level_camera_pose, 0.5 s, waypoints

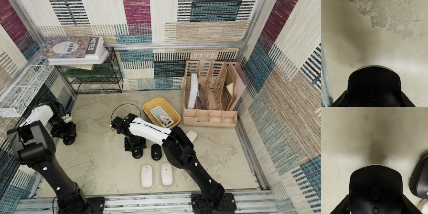R -137 807 366, 2 100 -3, 99 -2 15, 60. L -532 799 442, 1 100 -2, 99 0 16, 60. Camera 875, -1 78 63, 100 1 0
R466702342502600497599498515060 L367700361501600498599500516060

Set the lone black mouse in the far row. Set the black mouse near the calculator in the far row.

R467713344501600499600499503020 L367700361501600498599500516020
